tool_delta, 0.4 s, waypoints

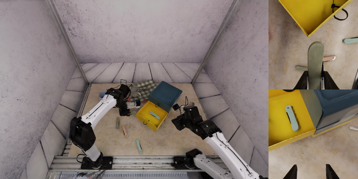R 279 706 351, -21 79 57, 88 -9 46, 47. L -44 711 403, 32 95 3, 20 -4 -98, 23. Camera 903, 0 75 66, 100 0 0

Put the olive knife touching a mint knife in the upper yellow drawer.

R500500500500500500501 L639500540501505593477
